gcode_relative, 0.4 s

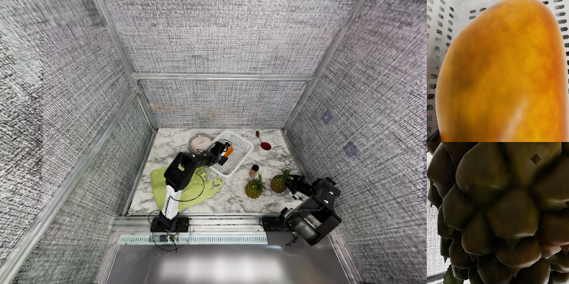R 211 -334 152, 73 53 -42, -60 80 -3, 22. L 433 18 48, 60 -25 -76, -62 -74 -25, 81. Camera -132 79 882, 64 -1 -77, -1 -100 1

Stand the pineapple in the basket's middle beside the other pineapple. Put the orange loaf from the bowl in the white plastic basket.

T1 G91 G1 X0.4 Y-0.2 Z-3.0 A0.0 B0.0 C0.0 S0.0
T2 G91 G1 X0.0 Y0.0 Z0.0 A0.0 B0.0 C0.0 S82.1
